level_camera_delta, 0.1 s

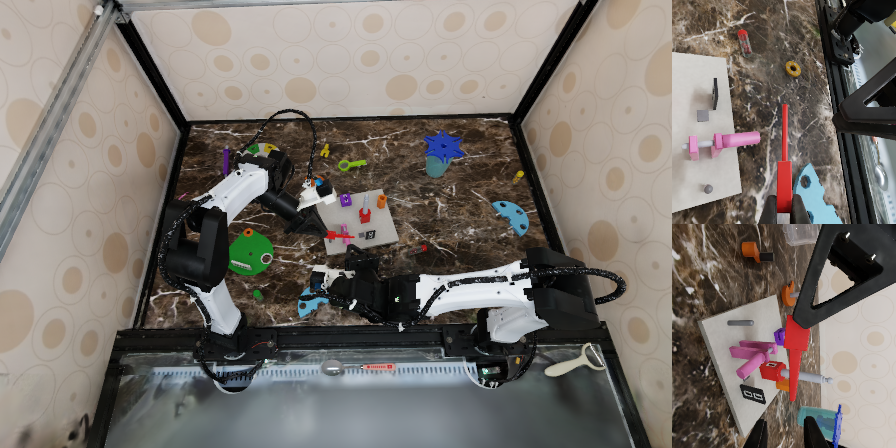R 20 766 330, -27 45 85, 5 -87 48, 24. L -49 774 393, 75 59 -30, -3 -42 -91, 8. Camera 923, -2 88 47, 100 2 0

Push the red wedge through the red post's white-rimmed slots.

R499491500502502502499 L500500500500500500492
